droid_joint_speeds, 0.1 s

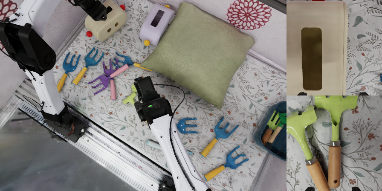R joints 52 111 87 -55 -1 -2, 247 23 101, 12 16 -98, 81 -58 1, 40. L joints 16 126 120 -69 10 29, 474 415 159, 31 -9 -95, -25 -97 1, 55. Camera 159 -10 756, 17 11 -98, 53 -85 0

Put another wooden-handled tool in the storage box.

[0.00, 0.26, -0.21, 0.52, 0.03, 0.05, 0.53, 0.00, 0.00, 0.00, 0.00, 0.00, 0.00, 0.36]
